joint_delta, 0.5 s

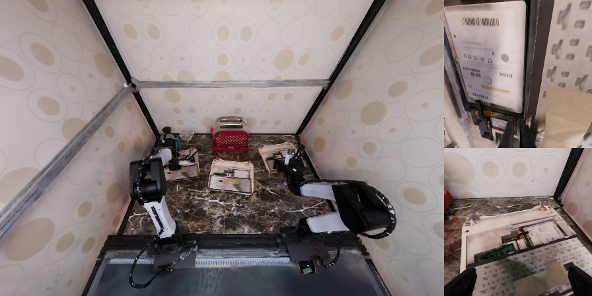R joints 5 84 22 40 19 2, 377 -322 111, 90 -24 -37, -23 -97 9, 95. L joints 5 114 75 -35 -2 90, 423 350 39, 29 5 -96, -95 -11 -29, 8. Camera -74 93 799, 64 -4 -77, -6 -100 0

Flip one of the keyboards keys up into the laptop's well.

L501460492519504504500
